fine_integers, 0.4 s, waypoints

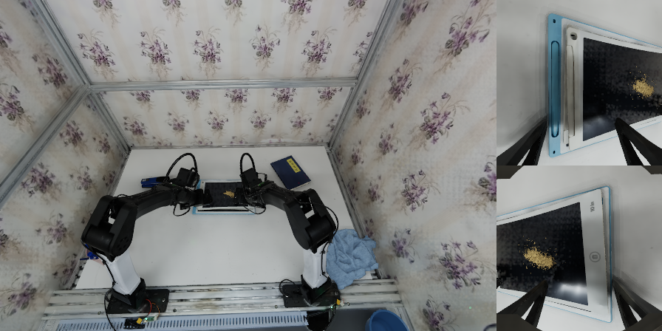R 381 -84 27, 37 24 -90, -6 -96 -28, 90. L 381 122 29, 34 -29 -89, 1 -95 32, 90. Camera -125 -70 894, 63 -3 -77, -3 -100 1
38124,-8387,2741,-28159,1676,-5296,9040,38054,12183,2881,27832,971,4824,9040

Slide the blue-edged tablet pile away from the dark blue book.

32072,-5225,3213,-27458,1302,-4307,9040,32403,11731,3186,27434,662,4155,9040
